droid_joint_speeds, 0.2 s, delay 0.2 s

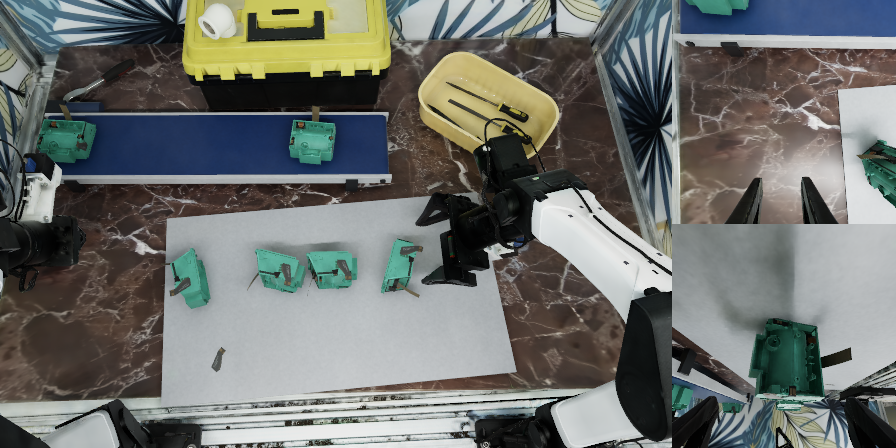R joints 13 94 59 -46 -33 104, 279 -142 94, 0 56 -83, -100 -2 -2, 92. L joints 23 75 56 -48 10 20, 288 393 143, 42 -1 -91, 0 -100 1, 31. Camera -4 6 871, 39 -1 -92, -2 -100 0

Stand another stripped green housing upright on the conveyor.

[0.00, -0.01, 0.01, -0.02, 0.01, -0.01, 0.00, 0.00, 0.00, 0.00, 0.00, 0.00, 0.00, 0.67]
